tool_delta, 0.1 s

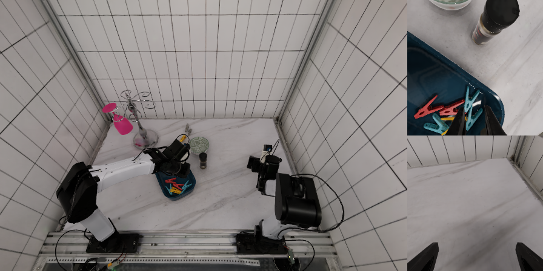R 286 788 520, 7 44 89, 99 7 -11, 93. L -90 758 426, 32 90 30, 90 -19 -40, 21. Camera 870, -1 76 65, 100 1 0

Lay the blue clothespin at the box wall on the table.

R500500500 L498499539498505500499
